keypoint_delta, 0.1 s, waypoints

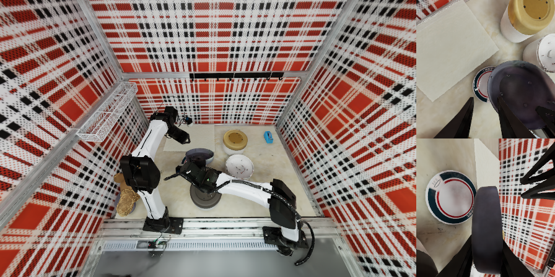R -60 627 348, -14 54 83, 3 -84 55, 35. L -136 588 474, 38 90 22, 75 -17 -64, 41. Camera 796, 0 77 64, 100 1 0

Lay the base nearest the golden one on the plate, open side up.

R473512470502426546499481500 L498511498481510490483509477
